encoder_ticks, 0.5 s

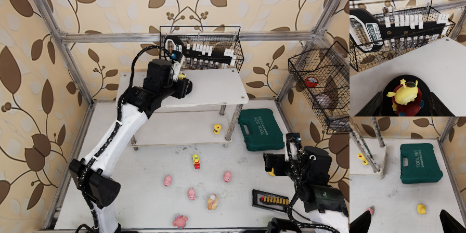R joints -10 37 43 -41 -7 -7, 241 -323 221, 82 -1 -57, -1 -100 0, 93. L joints -32 106 120 -39 -3 0, 463 37 401, 82 -42 -39, -47 -88 -3, 62. Camera -117 51 882, 64 1 -77, -1 -100 -2
1937,2474,2532,1585,1972,1972,93,1686,3251,3415,1608,2016,2047,62

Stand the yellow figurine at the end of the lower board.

1937,2474,2532,1585,1972,1972,93,1599,3103,3228,1714,1895,2011,62
